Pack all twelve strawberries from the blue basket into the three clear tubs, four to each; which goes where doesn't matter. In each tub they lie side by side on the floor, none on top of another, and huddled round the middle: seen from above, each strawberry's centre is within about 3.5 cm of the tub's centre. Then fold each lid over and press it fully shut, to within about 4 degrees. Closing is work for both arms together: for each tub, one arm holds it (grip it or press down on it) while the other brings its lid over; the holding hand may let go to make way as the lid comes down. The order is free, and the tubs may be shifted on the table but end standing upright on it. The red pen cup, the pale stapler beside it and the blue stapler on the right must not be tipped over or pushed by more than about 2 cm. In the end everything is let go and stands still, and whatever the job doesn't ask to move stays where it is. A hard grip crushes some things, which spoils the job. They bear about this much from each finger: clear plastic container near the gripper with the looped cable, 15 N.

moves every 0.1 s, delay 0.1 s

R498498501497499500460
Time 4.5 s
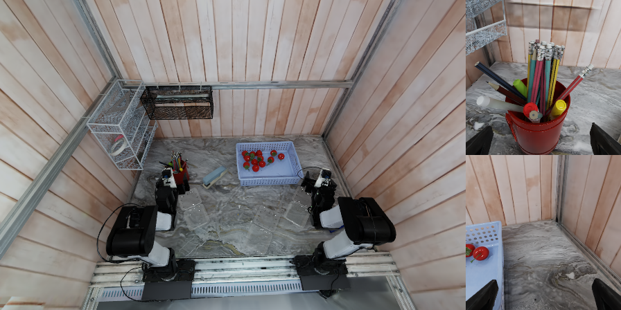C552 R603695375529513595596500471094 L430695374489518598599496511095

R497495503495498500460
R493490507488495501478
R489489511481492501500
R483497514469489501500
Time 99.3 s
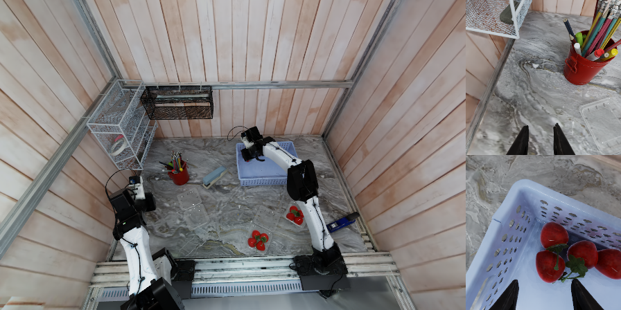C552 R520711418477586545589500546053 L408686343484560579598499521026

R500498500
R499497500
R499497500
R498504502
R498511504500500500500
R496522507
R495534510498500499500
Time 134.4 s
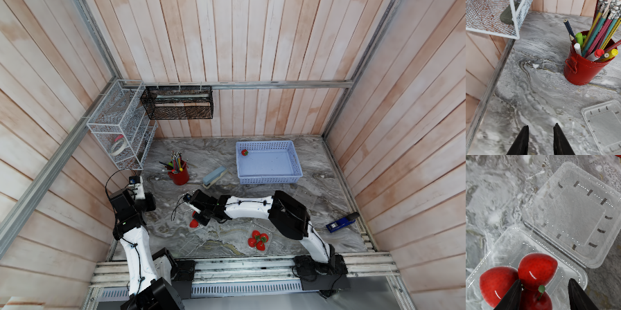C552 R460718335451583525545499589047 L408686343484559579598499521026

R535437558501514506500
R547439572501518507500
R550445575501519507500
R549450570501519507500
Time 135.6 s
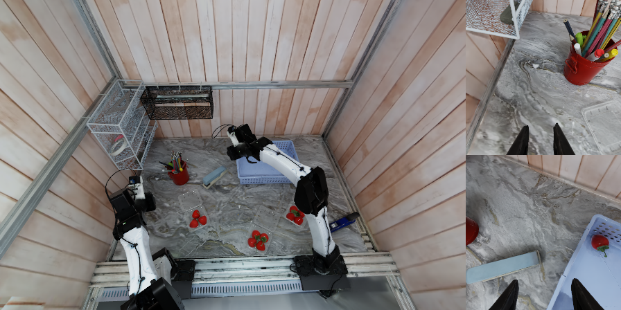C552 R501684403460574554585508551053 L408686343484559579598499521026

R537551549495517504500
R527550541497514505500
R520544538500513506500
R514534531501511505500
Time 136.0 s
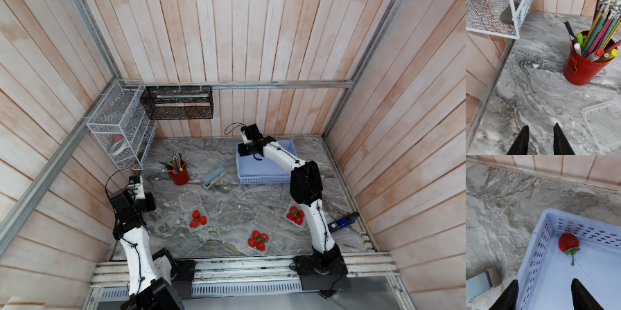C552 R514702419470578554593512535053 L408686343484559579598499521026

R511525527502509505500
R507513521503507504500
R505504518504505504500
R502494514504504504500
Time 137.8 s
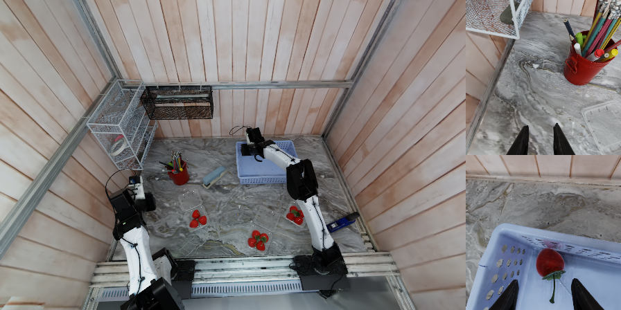C552 R518712428471576558595517526053 L408686343484559579598499521026

hold
hold
hold
R499507504
R498513507
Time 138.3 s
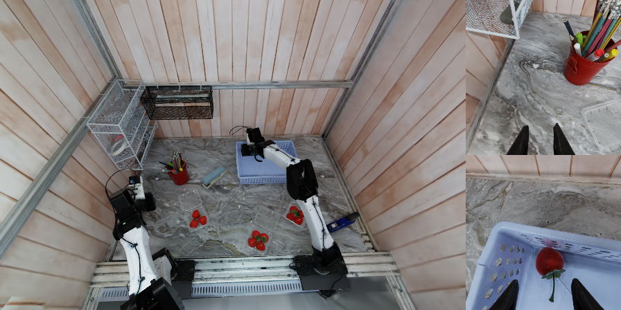C552 R518712428471576558595517526053 L408686343484559579598499521026

R496523513
R496529516501500500500
R496524515
R498516513
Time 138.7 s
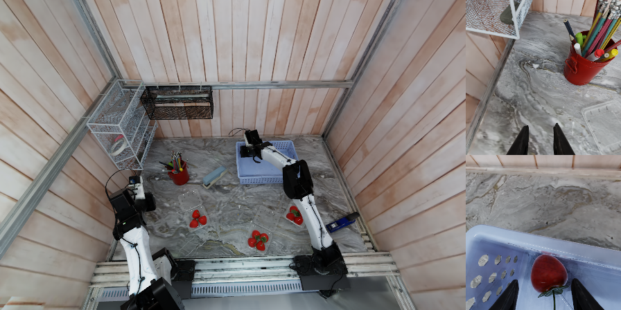C552 R517719430472577557595516525053 L408686343484559579598499521026

R499502510503500501500
R499494509504500501500
R500495505
R500496505
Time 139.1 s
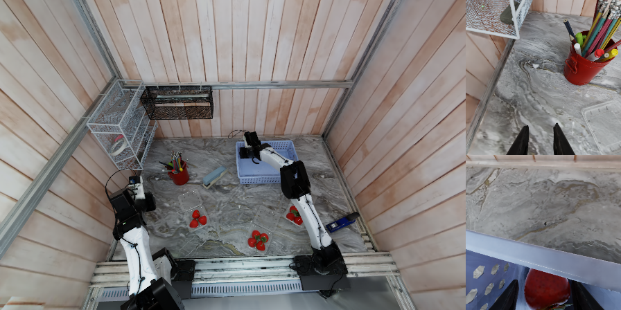C552 R516724432472577557595516525053 L408686343484559579598499521026

R500496505503500501495
R501496505502500501495
R501497504502500500493
R501498502501500500493
R500498501501500500493
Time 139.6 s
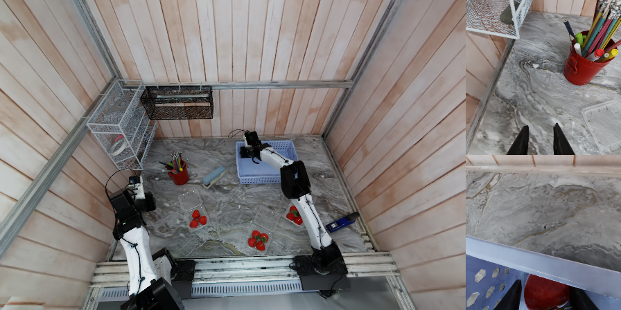C552 R516723433471576558595517525047 L408686343484559579598499521026

R500499501501500500493
R500499500500500500493
R500500499500500500493
R500500499500500499493
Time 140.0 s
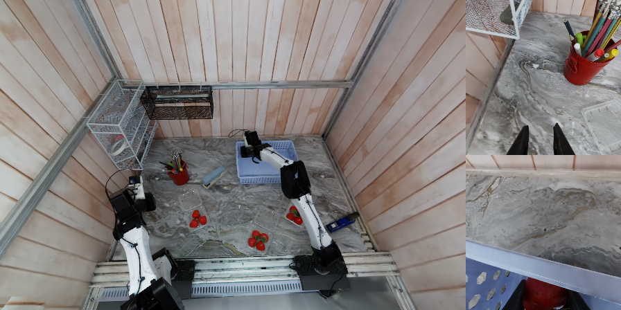C552 R516723434471575559595517525037 L408686343484559579598499521026

R500501499500500499493
R500501499500500499493
R501501499500500499493
R500500499500500500495
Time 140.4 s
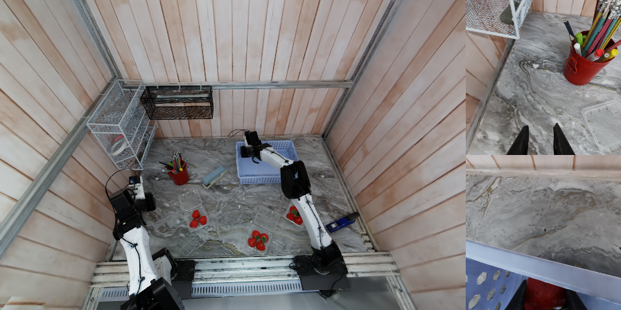C552 R516723434471575559595517525034 L408686343484559579598499521026

R501500499500500500507
R501494497
R502488496
R504468491
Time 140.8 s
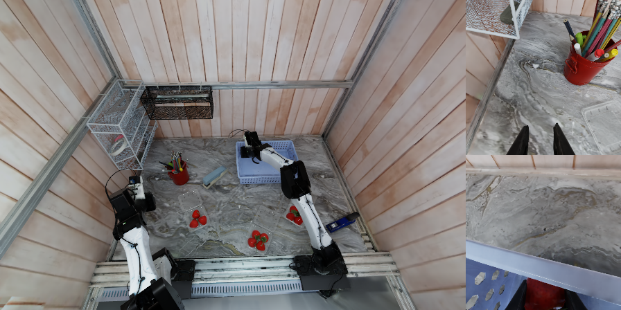C552 R516723433471575559595517525033 L408686343484559579598499521026

R506449486
R509423481
R509401479
R496394474502495500500
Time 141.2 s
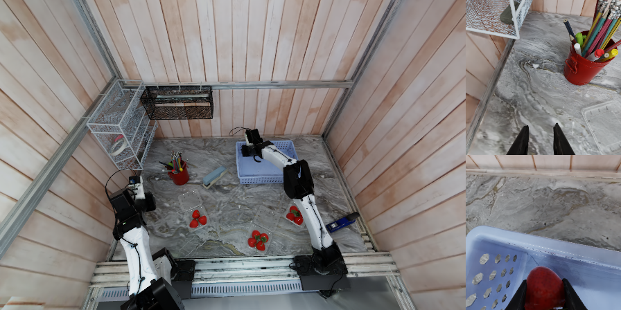C552 R518717430472577557595516525033 L408686343484559579598499521026

R482397468502491500500
R464417458501485499500
R446439443498479498500
R440471427496475497500
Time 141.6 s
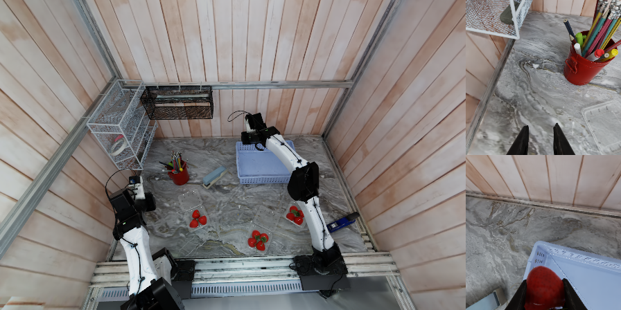C552 R513685425467573560593516532033 L408686343484559579598499521026

R442492421497474498500
R450511418497475498500
R450508426502476502500
R447501433506476505500
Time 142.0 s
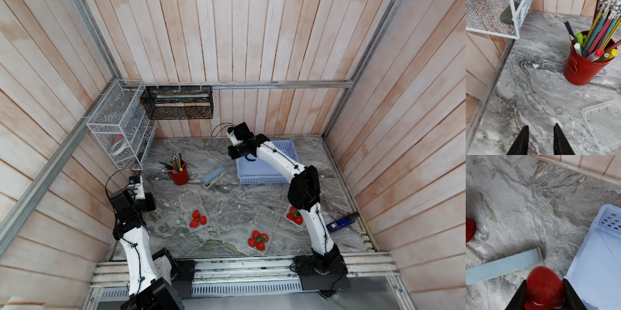C552 R497689399459580544583513554033 L408686343484559579598499521026

R445497435507476507500
R444496435507476508500
R444497434506477508500
R445499432505477507500
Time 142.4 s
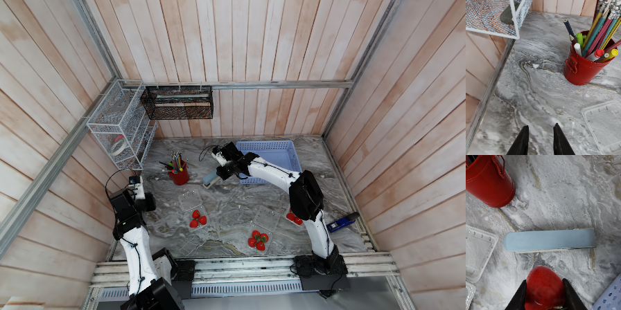C552 R482698376450580533568512572034 L408686343484559579598499521026

R446500431505477507500
R448501432504477506500
R450503434503478506500
R455504441502480506500
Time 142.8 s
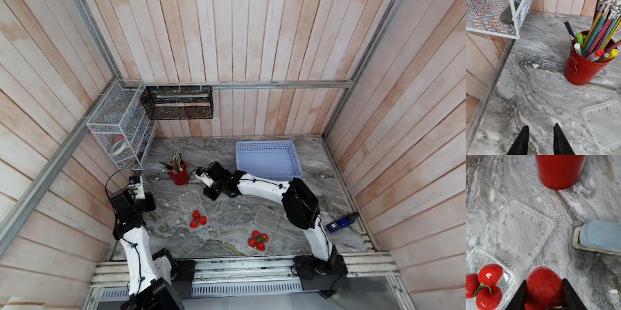C552 R467704354442579523549511586034 L408686343484559579598499521026

R461511446501482504500
R471518457500486501500
R477519465499488500500
R483513474499491500500
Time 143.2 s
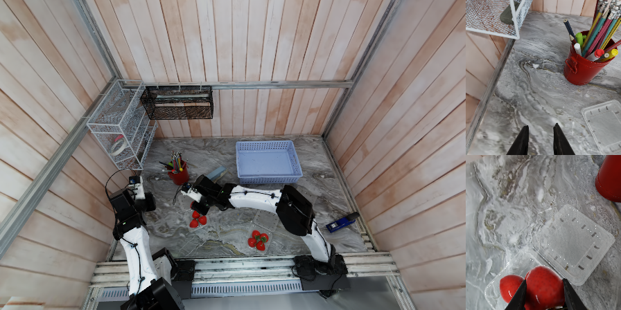C552 R455706338437576514533510594034 L408686343484559579598499521026

R485506479499492501500
R487499486499494502500
R489495490499496503500
R491494493499497503500
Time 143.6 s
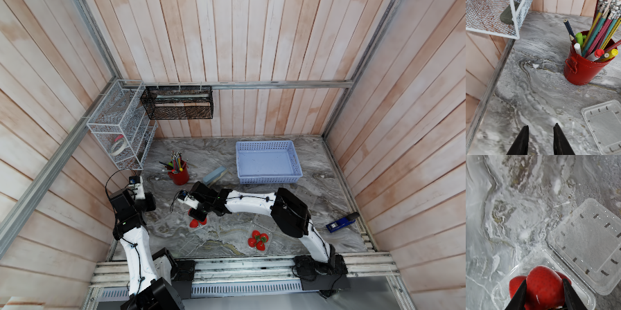C552 R453710333437577510529510595034 L408686343484559579598499521026

R493495494499497502500
R493495494499497502500
R493495494499497502500
R494497494
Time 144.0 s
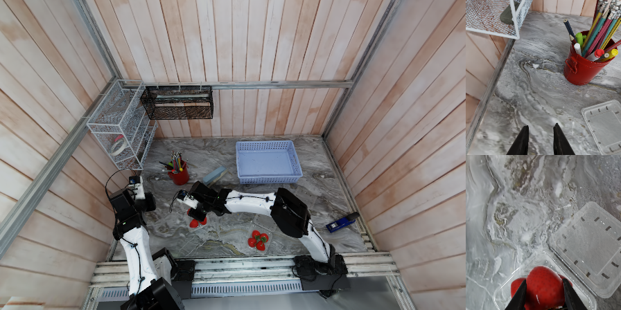C552 R452709333436577510528511596034 L408686343484559579598499521026

R497499495
R499501497
hold
hold
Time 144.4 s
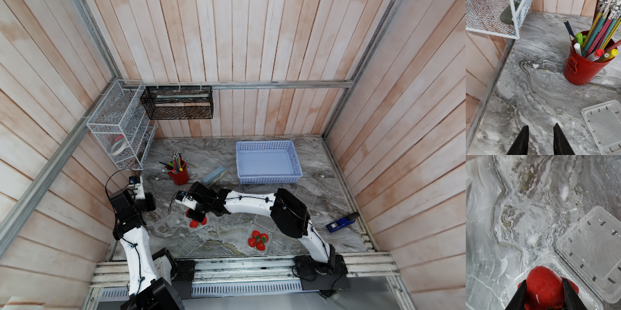C552 R451709331435576508526512596034 L408686343484559579598499521026

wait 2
R501505501 L501501500501503500500
R501511501 L503502500501506500500
R501519500 L507506499502513499500
R502527500 L511510499502520499500
R504527500 L517515499503529499500
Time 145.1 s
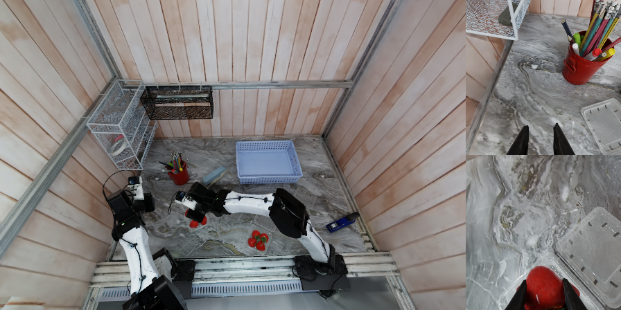C552 R450711331435575508525512596034 L408686343487558580599499517026

R504523500 L524517499504537499500
R503513500 L529518498505543499500
R502506501 L533516496506547498500
R503506500 L534511496508548498500
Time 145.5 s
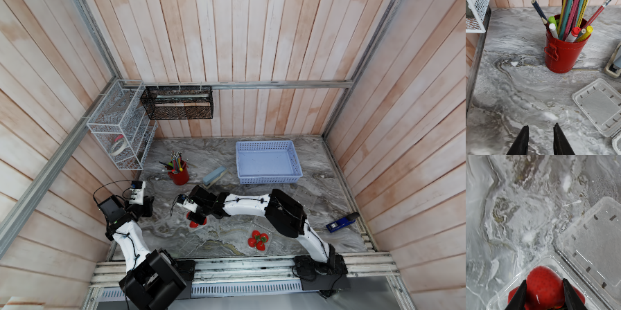C552 R451716331435576508525512596034 L409693342508559580600497493026

R504506500 L533504496512548499500
R505507500 L533503494512546499500
R505507500 L533504490511543497500
R504506500 L531502489510538496500
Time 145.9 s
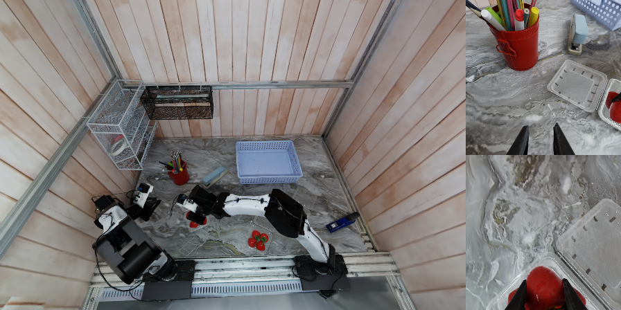C552 R450716331435575508525512596034 L416700343547556568584496446026

R503503500 L530500488509534495500
R502501501500501500514 L527497489507527494500
R501501501500501500510 L524495490506522494500
R501493501500501500505 L520494491503516493500
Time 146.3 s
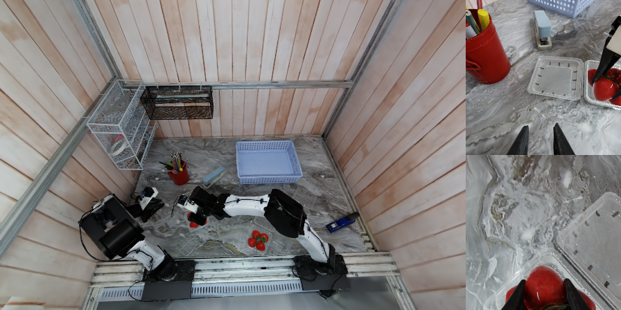C552 R451718331435576508525512596041 L420703341566553554563501422026

R501486501 L518494492501512493500
R504473497501495497495 L515493493499508493500
R506460494503490495495 L512493493498505493500
R512463486505479491493 L509493493497503492500
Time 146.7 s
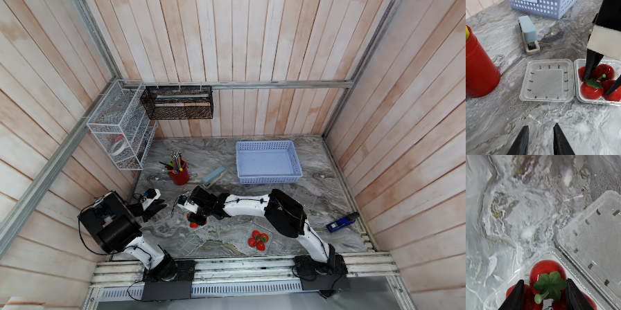C552 R452717331437577507524511596041 L423704341571551549554505416026

R517470480507470488493 L508494494497502492500
R522481475508464485493 L508494494497502493500
R525489473508461484493 L507495495498501493500
R525496474507463484493 L505496497499501495500
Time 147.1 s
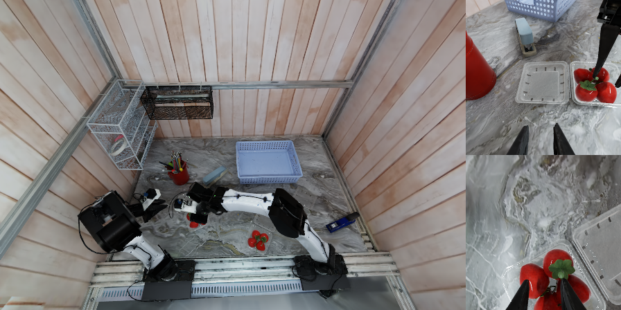C552 R454711327445584498499502600031 L424703340573550547553502415026

R526505473505465483493 L502497498500501496500
R524511474503470483493 L500498499
R522512475502475485494
R518508480501481488500
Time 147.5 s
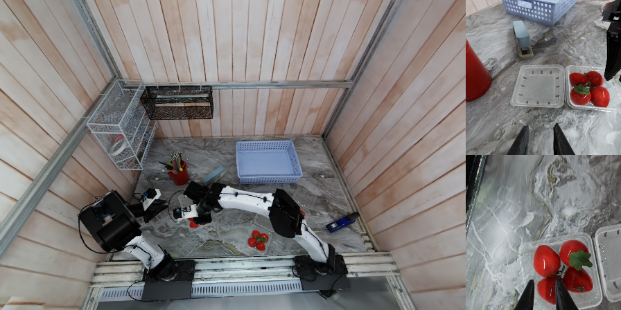C552 R459711323458590490469497595021 L426702339574549546553499415026

R514503484500486492500
R509500490500491494500
R507499492499495496500
R505498493499497497500
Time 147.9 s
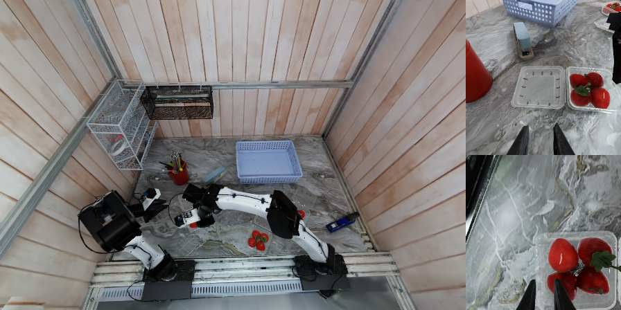C552 R462712320466593486457497590019 L426702339574548546553499415026

R504499493499498497500
R503499493499498498500
R503498494499498498500
R502498495
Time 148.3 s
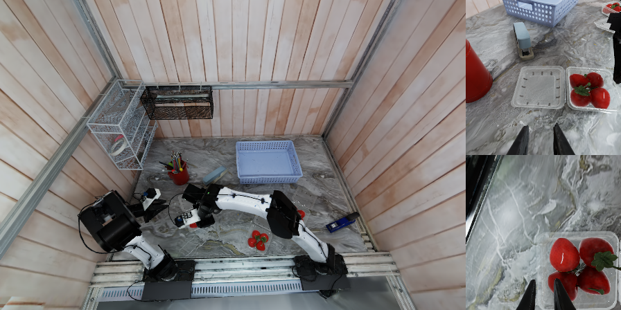C552 R463712319467593486456498590019 L426702339574548546553499415026

R501498497
R501499498
hold
hold
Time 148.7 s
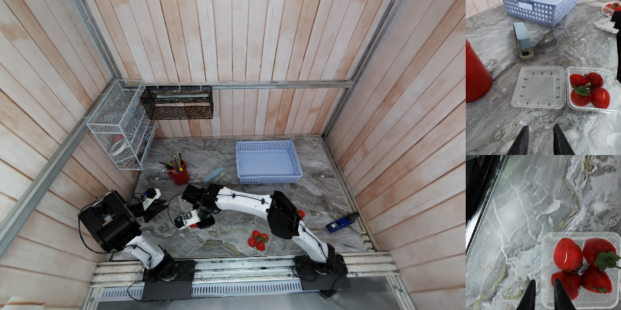C552 R463711318468593485455498589019 L426702339574548546553499415026

hold
hold
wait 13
R500505500 L503506501500500500475
R500509500 L505512502500500500475
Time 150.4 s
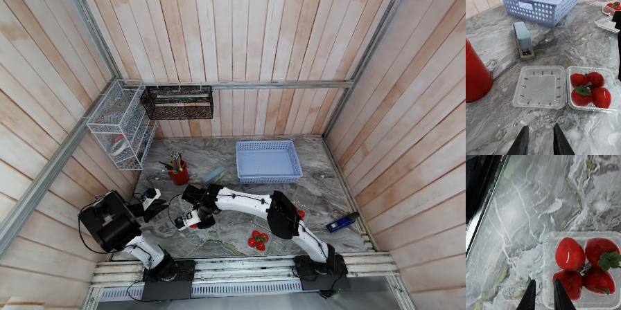C552 R463712318468594485455499589019 L425702340574548546553500415026

R500512500 L512528505500500499490
R497511501 L516541508
R496510501 L515548510498498498500
R495510502 L510549513499497499500
